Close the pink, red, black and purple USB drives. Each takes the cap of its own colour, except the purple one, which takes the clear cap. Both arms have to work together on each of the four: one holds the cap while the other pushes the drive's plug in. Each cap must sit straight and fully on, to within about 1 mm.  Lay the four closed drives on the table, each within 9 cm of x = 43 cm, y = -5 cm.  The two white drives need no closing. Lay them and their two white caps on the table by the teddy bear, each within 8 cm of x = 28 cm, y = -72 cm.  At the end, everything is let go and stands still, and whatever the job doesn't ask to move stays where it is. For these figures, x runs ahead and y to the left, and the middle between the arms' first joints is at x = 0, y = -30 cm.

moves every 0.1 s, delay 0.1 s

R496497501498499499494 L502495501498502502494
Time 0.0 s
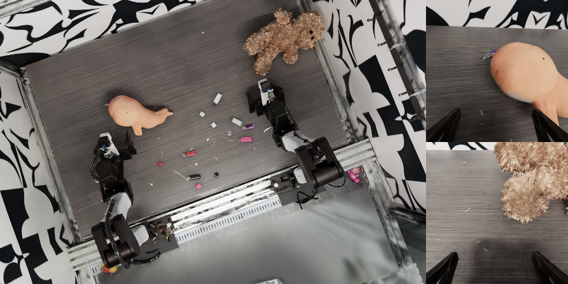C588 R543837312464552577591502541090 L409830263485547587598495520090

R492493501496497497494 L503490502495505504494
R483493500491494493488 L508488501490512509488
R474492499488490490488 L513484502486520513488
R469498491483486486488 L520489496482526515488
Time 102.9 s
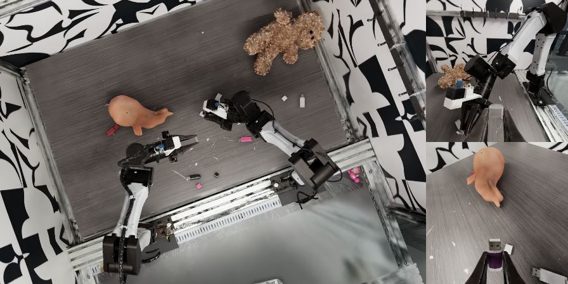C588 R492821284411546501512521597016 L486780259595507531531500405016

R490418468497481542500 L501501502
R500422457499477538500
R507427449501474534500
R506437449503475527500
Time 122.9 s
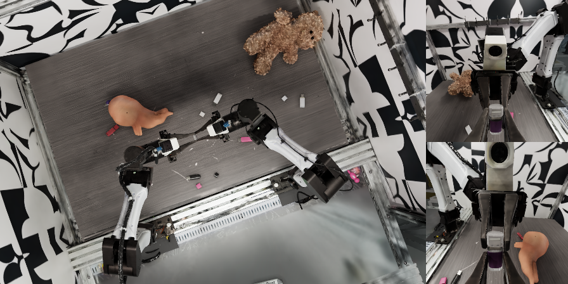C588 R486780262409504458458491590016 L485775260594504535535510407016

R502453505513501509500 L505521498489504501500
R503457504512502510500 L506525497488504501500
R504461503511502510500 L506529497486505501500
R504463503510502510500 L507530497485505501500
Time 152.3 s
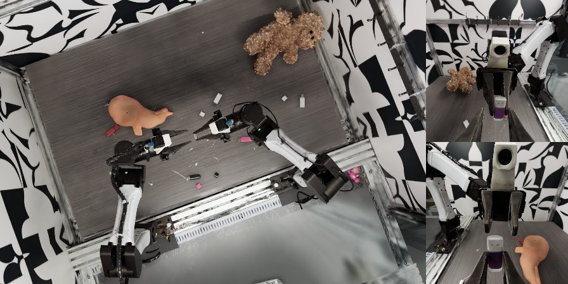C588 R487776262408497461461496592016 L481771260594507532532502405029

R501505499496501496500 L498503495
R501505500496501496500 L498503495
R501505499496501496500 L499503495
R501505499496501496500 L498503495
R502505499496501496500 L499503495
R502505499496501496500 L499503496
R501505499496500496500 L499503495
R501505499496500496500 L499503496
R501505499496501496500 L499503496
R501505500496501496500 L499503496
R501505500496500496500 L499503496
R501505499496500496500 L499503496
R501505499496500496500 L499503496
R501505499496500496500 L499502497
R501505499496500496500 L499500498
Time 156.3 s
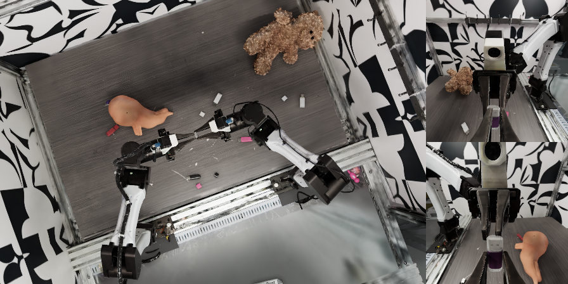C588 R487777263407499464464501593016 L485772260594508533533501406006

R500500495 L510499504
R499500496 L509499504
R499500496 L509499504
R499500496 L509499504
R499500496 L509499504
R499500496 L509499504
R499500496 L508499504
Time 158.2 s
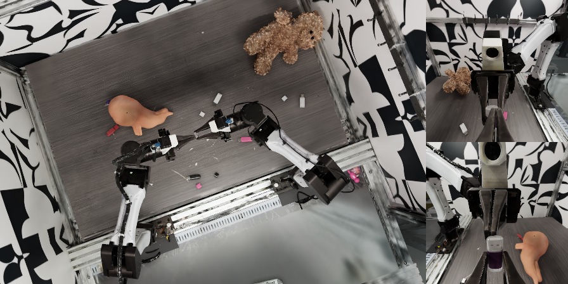C588 R487777263407499463463501593016 L485772260595508531531501405006

R500501498 L493499500500500500519
L495498500
L501498501
L505498502
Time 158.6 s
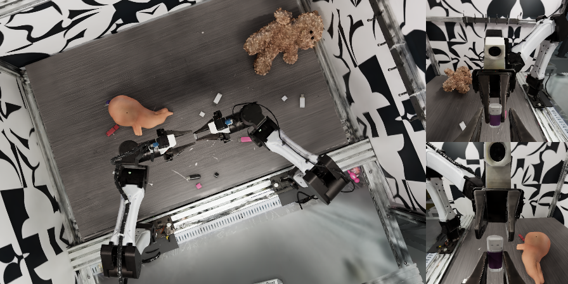C588 R487777262407499462462501593016 L484772259595508531531500405031

L507498503
L508498505
L508498506
L508498508
R501500502 L506498509
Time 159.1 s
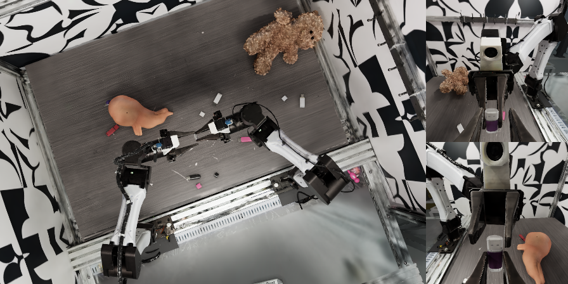C588 R487777261408499462462501592016 L486772259595508530530500405031

L503497509
L501496509
L500496508
L500496507
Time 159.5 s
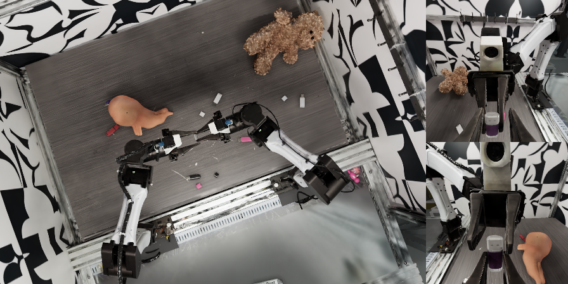C588 R487777261408499461461501592016 L487773259595508530530500405031

L500497506
L500497506
L500497506
L500497506
L500497506
L500497506
L500497504
L500498502
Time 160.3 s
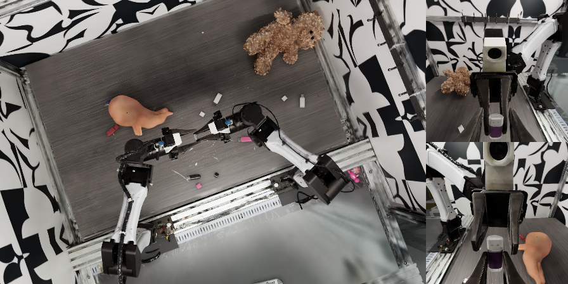C588 R487777261408499461461501592016 L487772261595508531531501405031

hold
hold
L500499501500500499494
L500499500500500499494
L500499500500500500488
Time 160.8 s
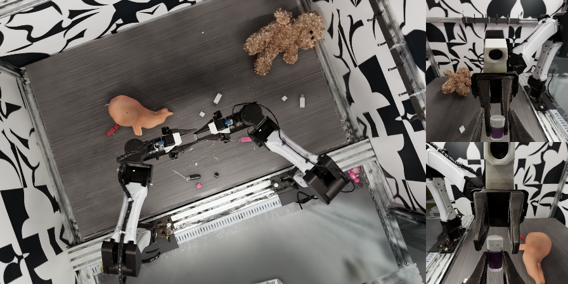C588 R487777261408499461461501592016 L487772261595508531531502405028

L500500500499500500488
L500501500499500500488
L500501500499500500490
L500501500499500500494
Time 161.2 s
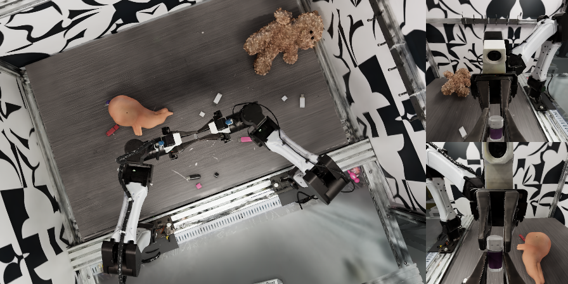C588 R487777261408499462462501592016 L488772261595507531531502405017

L499501500499500500494
L499501500499500500494
L500501500499500500504
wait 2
R499495501502500501500
R499490501504500501500
R499484502506500502500
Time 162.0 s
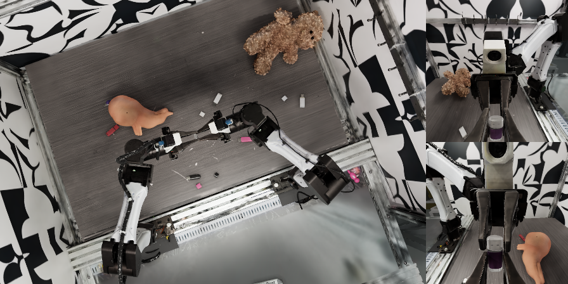C588 R487777261408499462462500592016 L488772261595507531531502405017

R499479502507500503500
R499475501508501504500
R500473501508501504500
R500471501509501505500 L500503499
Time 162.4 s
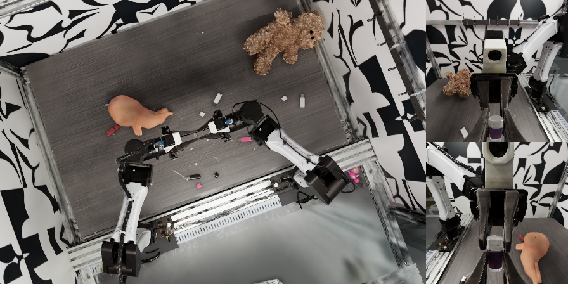C588 R487777262408501461461499592016 L488771261595507532532503405017

R500472501508501505500 L500504499
R500470501509500506500 L500505499
R500469500510500507500 L500506498497500500500
R500466500510500508500 L500506498497500500500
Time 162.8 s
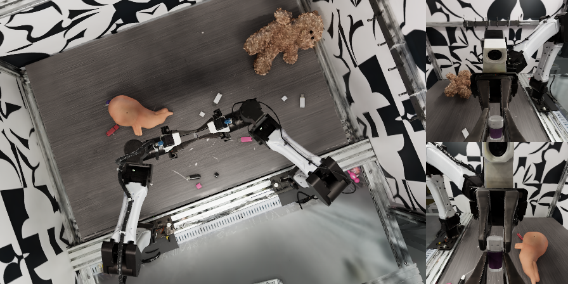C588 R487776262408503461461498592016 L487770262594506532532504405017

R500465501511501508500 L501507498496501500500
R500465501510501508500 L501508498496501500500
R500466500510501508500 L501508497496501500500
R501467500509501509500 L501509497495501501500
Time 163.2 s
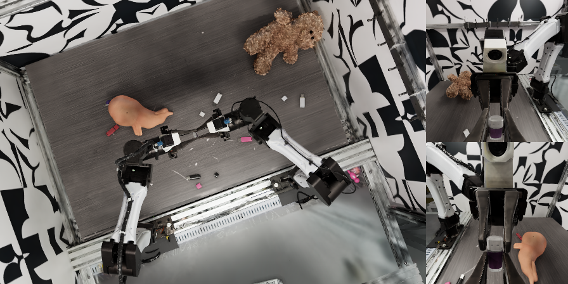C588 R486775263408504461461497592016 L487769262594506533533505406017

R501467500509501509500 L502509497495501501500
R501468499509501509500 L502510497495501501500
R501467500509501509500 L501510497495501501500
R501468500509501509500 L501510497495501501500
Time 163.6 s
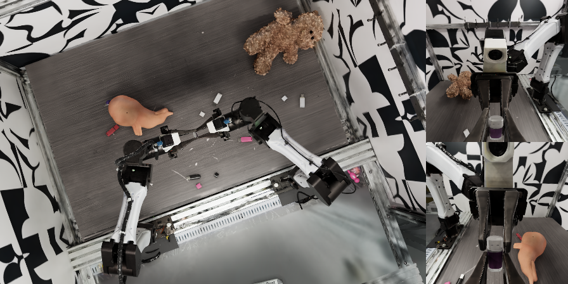C588 R486775263408504461461497592016 L487769262594506533533505406017

R501467500509501509500 L502510497495501501500
R501468499509501509500 L502509497495501501500
R501467500509501509500 L501510497495501501500
R501467500509501509500 L501510497495501501500
R501467499509501509500 L501510497495501500500
R501467499509501509500 L502509497495501500500
R501467500509501509500 L502510497495501501500
R501468499509501509500 L501510497496501501500
R501468499509501509500 L501510497496501501500
R501468499509501509500 L502510497495501501500
R501468499509501509500 L502510496495501501500
R501468499509501509500 L501510496495501501500
R501469499509500509500 L501510497495501501500
R500472499508500508500 L501513497494501501500
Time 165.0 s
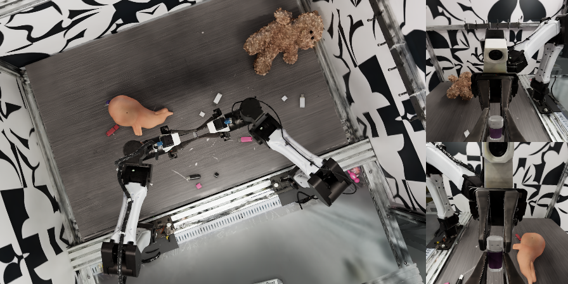C588 R487773263408503461461495592016 L487768262594505533533507406017

R500478499507500506500 L501517497492501501500
R501482499506500506500 L501522497491501501500
R501483499505500505500 L501523498490501501500
R501484499505500505500 L501523498490501501500
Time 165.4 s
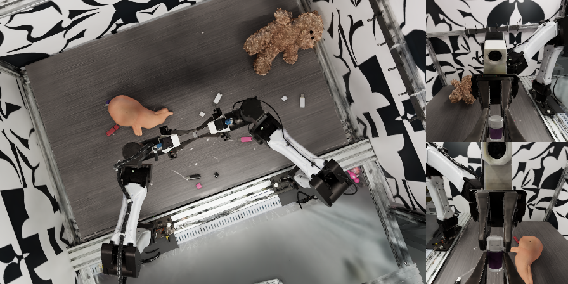C588 R486771263408503462461492592016 L487765262594503533533510406017

R501484499505500505500 L501524498490501501500
R501485499505500505500 L501524498489501501500
R501485499505500505500 L501525498489501501500
R501485499505500505500 L501525498489501501500
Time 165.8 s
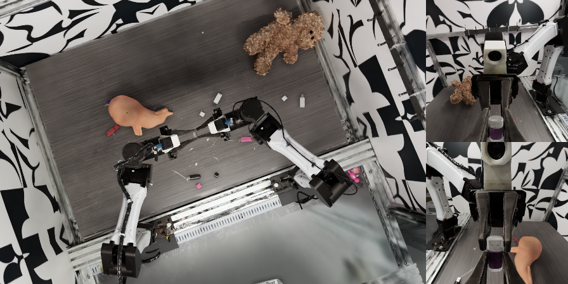C588 R487771263408502462462492592016 L487765262594503533533511406017

R500485499505500505500 L501525498489501501500
R501493498502500504500 L501525498488501502500
R501501497499500502500 L501526498488501502500
R501508496496500502500 L501526498488501502500
R502517496494500500500 L501527498487501502500
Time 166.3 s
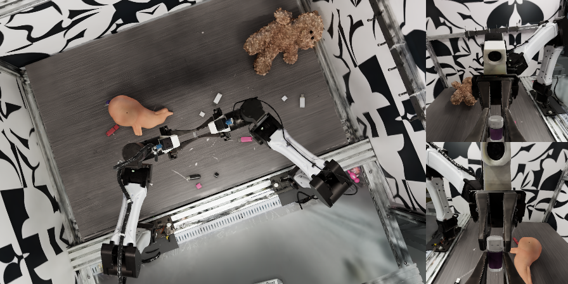C588 R487770263408501462462492592016 L487764262594502533533512406017

R502523496492500499500 L500527498488501501500
R501528496490499497500 L499525499489501501500
R500525496492499497519 L499524499490501501500
R499523498493499496519 L498522499491500501500
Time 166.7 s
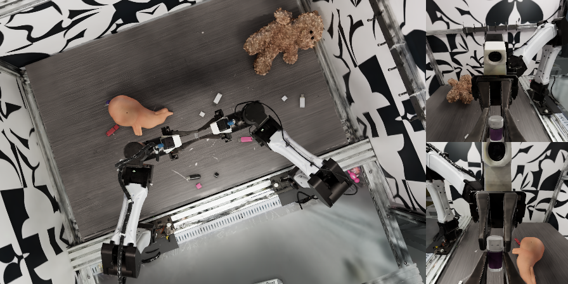C588 R488772262407498462463494593019 L488766261595504532531508405017

R498524498493499495512 L498519500492500501500
R498529499491499492500 L498514499495500501500
R498533500489499490500 L499507499
R497535500488499489500 L498504499
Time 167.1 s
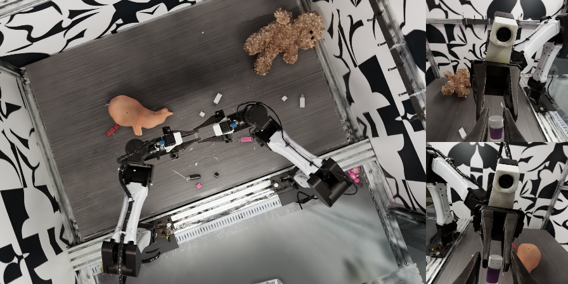C588 R488768262408494462463488592034 L488771261595507531531501405017

R504536502488499489500 L498503499
R511536505488499489500 L498503499
R525537510488499488500 L498503499
R536538513488499488500 L498503499
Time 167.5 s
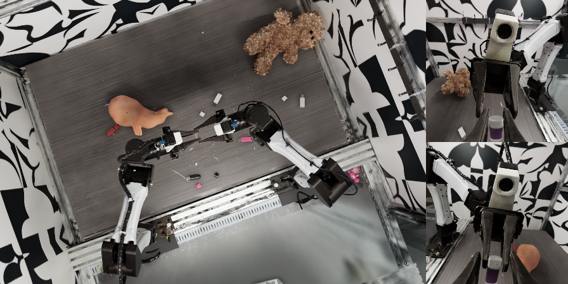C588 R489768262408493462463487592034 L488771261595508531531500405017

R519540518483502485507 L490502497495497499500
R497543520477503482507 L482500495490494499500
R472553529469508475500 L474501501481489497500
R459560542465514470500 L471500506474485496500
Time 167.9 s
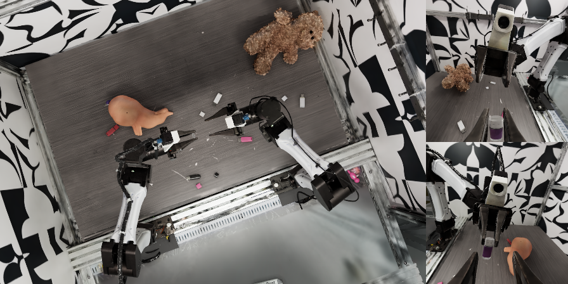C588 R495768269406495466467489594040 L485774261593510534535494407017

R455573547463519464500 L471506513468481494500
R458587547462522460500 L471513518464479493500
R466599540464522456500 L470514520464477492500
R473607534467522453500 L469513521465476492500
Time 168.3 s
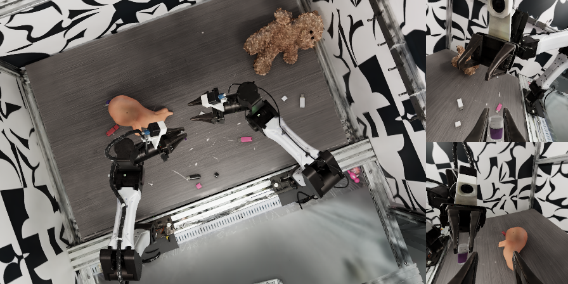C588 R480772282402508480482515597041 L476778264587517546549464420017

R484612524470520450500 L468512521466476492500
R493615516473519448500 L468512521467475492500
R505617506476516446500 L467517519467475492500
R515618499478515444500 L466522518466474492500
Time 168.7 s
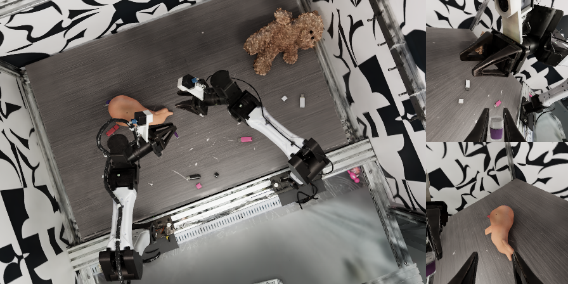C588 R470787293407538496509533594041 L467783269577528557560437451017

R526616491480512443500 L465525516466473491500
R535612485482510442500 L464525514466472491500
R546606479485507441500 L463524511467472491500
R553599475486505441500 L463524509468471492500
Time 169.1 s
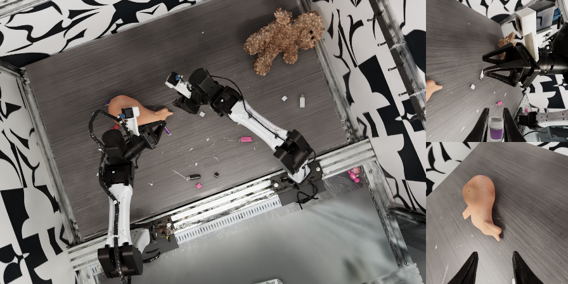C588 R468805296428570503534531589041 L457792272565543562561421491017

R561592472488502440500 L462525506469470492500
R567585470489500440500 L462526503469470493500
R568579469490499445500 L462527501469469493500
R567573469490498450500 L461526499470469493500
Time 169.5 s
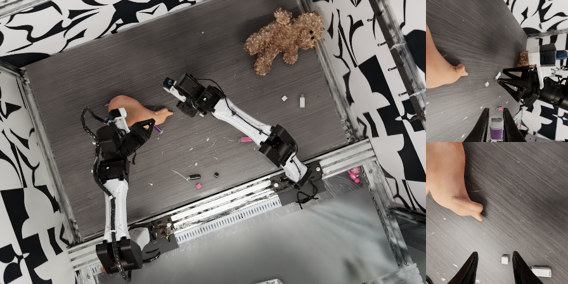C588 R474820295461592506548514587041 L447801273552559562551420533017

R558559472490498460500 L461526495470468494500
R547546476490498470500 L461526492470467495500
R539536479490498477500 L462526489470467496500
R534532479490498480500 L462526486471466496500
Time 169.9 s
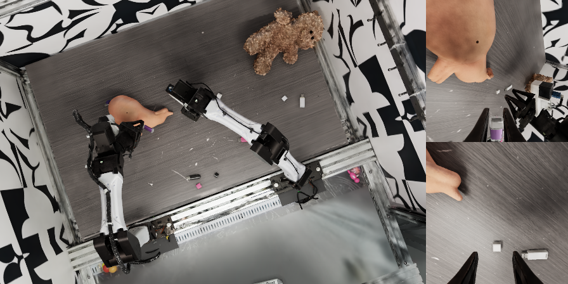C588 R481828293482598506550503587041 L436809272538573556530433568017

R532532479489498481500 L462526482471466497500
R531532479489498482500 L461526480471465498500
R531533478489498482500 L462524478471465500500
R531534478489499482500 L462524477471465501500
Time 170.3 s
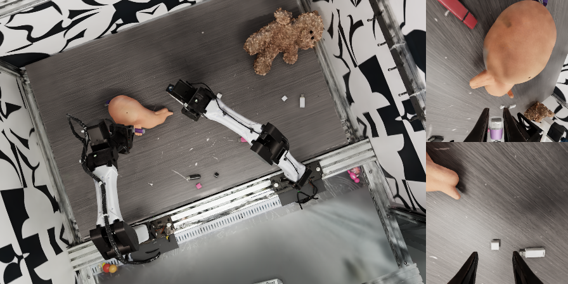C588 R481828293483598507550502587041 L426818268526586543503454589017

R531534478489499482500 L463523474471464502500
R531534478489499482500 L463523473470464503500
R531534478489499482500 L462525474470464505500
R531534477489499482500 L462527476470464506500
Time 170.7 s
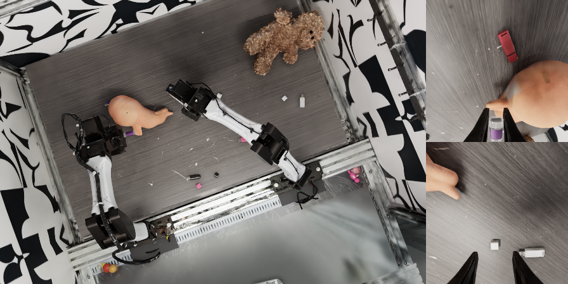C588 R482828293484598507550502587041 L416825264515596526473479594017

R529532478489499483500 L468529485475470507500
R526525480490499486500 L474530493479476506500
R522517483492499489500 L484518495486485505500
R520513485493499490500 L490507495491491504500
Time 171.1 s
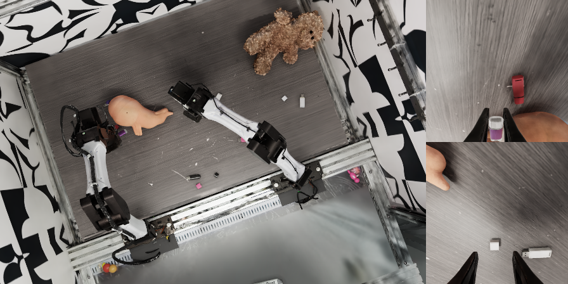C588 R484833291490599504550502587041 L407836263507599507449497586017

R520514485493499490500 L494498492494495503500
R519513485493499490500 L496495493496496503500
R519513485493499490500 L496496493496497502500
R519513485493499490500 L497496493496498502500
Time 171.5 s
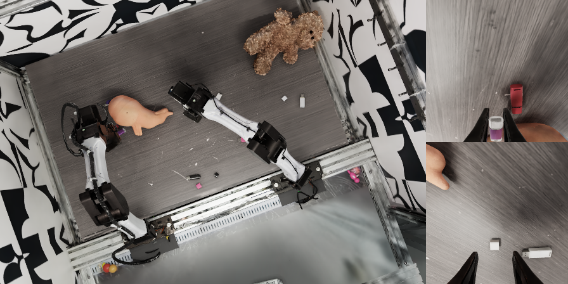C588 R484833291490599504550502587041 L406837264505600505445499584017

R519513486493499490500 L497496493496498502500
R519513486493499490500 L497496493496498502500
R517512487494499491500 L497496493496498502500
R515510488495499493500 L497496493496498502500
